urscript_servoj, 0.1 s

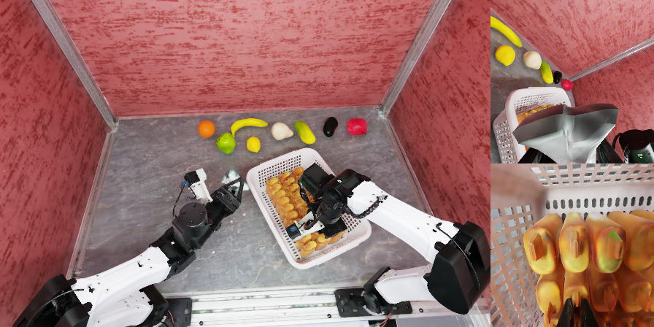R joints 35 80 59 -68 -2 -76, 186 -172 99, 0 3 -100, 93 36 1, 5. L joints -46 63 24 34 -12 -63, 276 62 224, 82 -57 -9, -21 -44 87, 41. Camera -107 44 890, 56 -1 -83, -5 -100 -2
servoj([0.6102, 1.4001, 1.0291, -1.1812, -0.0299, -1.3312]) # right
rq_move(241) # right
servoj([-0.8083, 1.0953, 0.4195, 0.5899, -0.2065, -1.0993]) # left
rq_move(141) # left

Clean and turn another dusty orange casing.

servoj([0.6113, 1.4022, 1.0158, -1.1645, -0.0300, -1.3379]) # right
rq_move(255) # right
rq_move(171) # left
